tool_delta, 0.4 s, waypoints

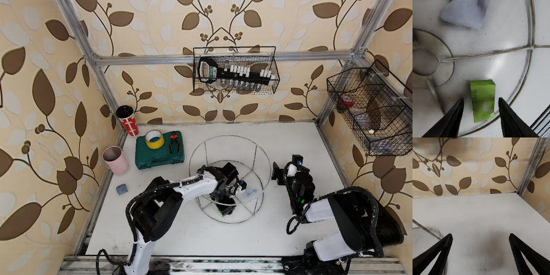R 313 763 496, 4 23 97, 100 4 -5, 93. L 47 855 354, 23 97 -6, 49 -17 -86, 54. Camera 879, -3 75 66, 100 4 0

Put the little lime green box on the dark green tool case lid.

R500500500 L494501508501499499488
